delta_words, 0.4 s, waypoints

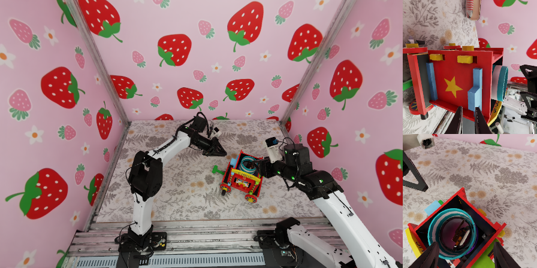R 266 603 385, -34 63 70, 92 9 37, 61. L 116 658 463, 87 47 -18, 43 -88 -22, 14. Camera 863, 1 74 67, 100 -1 0

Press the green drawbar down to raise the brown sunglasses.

R left 9 up 5 near 1 tipaway 9 ccw 24 tipleft 6 close 1 L left 16 down 29 near 7 tipaway 2 cw 5 tipleft 22 close 1
